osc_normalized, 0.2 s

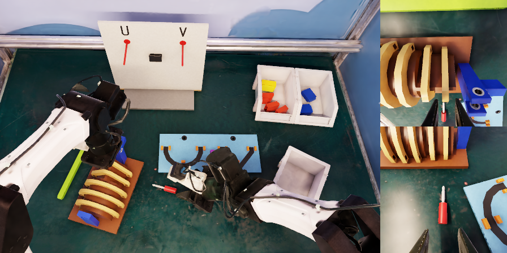R 251 -17 46, 21 70 -68, 95 -30 -1, 34. L 316 175 101, 0 -1 -100, 95 -30 0, 22. Camera -2 -3 859, 48 -4 -88, -2 -100 3

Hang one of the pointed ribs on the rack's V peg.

[0.000, 0.000, 0.000, 0.000, 0.000, 0.000, 0.27, -0.001, 0.000, -0.036, 0.000, 0.000, 0.000, 0.58]
